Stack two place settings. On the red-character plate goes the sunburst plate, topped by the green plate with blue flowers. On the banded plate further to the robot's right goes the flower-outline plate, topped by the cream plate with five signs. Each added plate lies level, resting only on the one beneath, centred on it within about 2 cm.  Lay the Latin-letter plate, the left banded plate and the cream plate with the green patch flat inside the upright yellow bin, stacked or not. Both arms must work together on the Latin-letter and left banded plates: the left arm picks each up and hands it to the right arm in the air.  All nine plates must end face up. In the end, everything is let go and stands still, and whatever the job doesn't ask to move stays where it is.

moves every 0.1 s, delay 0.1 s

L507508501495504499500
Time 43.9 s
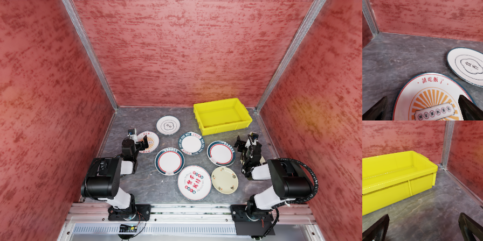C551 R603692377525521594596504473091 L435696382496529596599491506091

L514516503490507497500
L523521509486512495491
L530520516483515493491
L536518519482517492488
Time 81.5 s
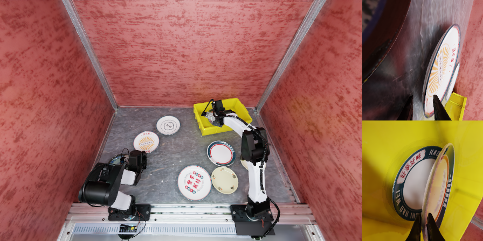C551 R569703419522578559532437571010 L442719362495558582499418558026

R501517487484497503500 L498505505499500501490
R502520485483497503506 L498503503499500501477
R501519486484498503505 L499500504500501500483
R502510486488498501500 L499501501498500501495
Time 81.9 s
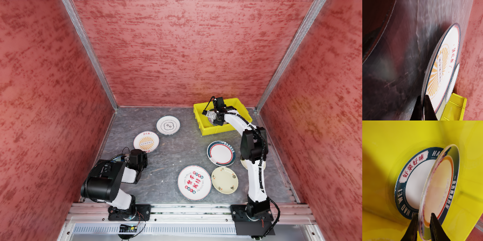C551 R568703419518583553533444576016 L442720364495557582499418557005

R502502485492499499500 L498505497495500501500
R501499483492499499500 L498502496494500501500
R500495481492499499500 L498499494493500501500
R500484483493499499500 L500488494493502501496
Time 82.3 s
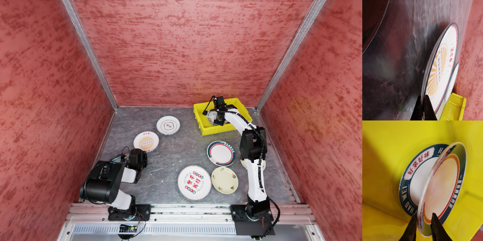C551 R569703418518586548533449579017 L442719364495558581500419558005

R501476483493500499500 L503478496494503501496
R500462483495502499500 L511468499497508500496
R501455480496505499500 L519463502500512500496
R501468472495509499505 L531470498500518500496
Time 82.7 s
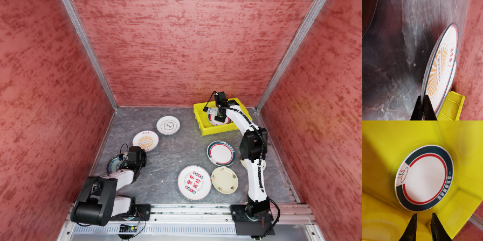C551 R569692418518585549534448578017 L443711362496560580501420560005

R501482465495512499505 L541477494499523501496
R502497466493510499500 L533486494498519501496
R498501461495511500500 L534486493499520501496
R497503457498514500500 L536483492500521500496
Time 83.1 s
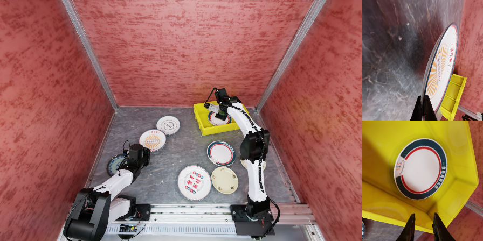C551 R570687414523585547543448574022 L452707360510562578512422561005

R500508449498516500500 L540481489501523500496
R501507449499516499500 L543479488502525499496
R502505459500513499500 L533481491503520499496
R505507459500513498500 L531484489502520499496
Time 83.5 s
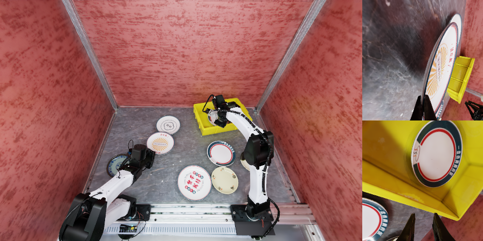C551 R570690401529587541553450569022 L463705356525564573525423559005

R507510457500513498500 L532485487502520499496
R507511457499512498500 L531484489503519499496
R508510455499511497505 L533483487503521498496
R509510454500512497505 L532483485503521497496
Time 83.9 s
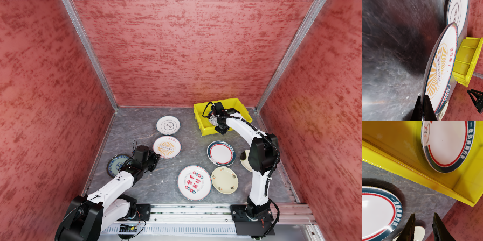C551 R572694391534586537560449562023 L471705351536566566535425556005

R510510456499510496500 L530483486503520497496
R512510455500510496500 L531483483503521497496
R513512454500511496500 L531483481503522497496
R513512456500510496500 L529483482503520496496
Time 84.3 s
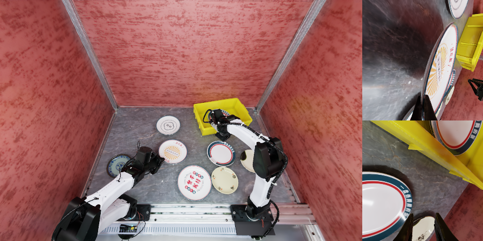C551 R574697380540585535565447555026 L478705345547567558544425550005

R514512455500509495500 L529483480503521496496
R516513454501510495500 L529484477503522496496
R516512457500508494500 L527485479503520496496
R518512456500509494500 L527485477503521495496
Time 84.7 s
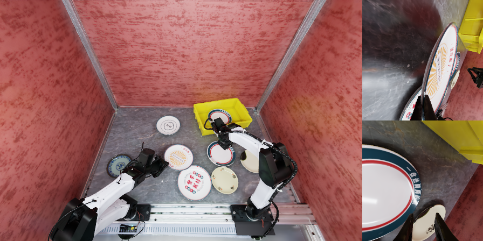C551 R578701368544584532569445547026 L485705338557567548552425541005

R519513456501509494500 L527486475503522494496
R519513457500508494500 L524487476503520494496
R520513455500508493500 L524489473503521494496
R520513457501507493500 L522491472502521494496
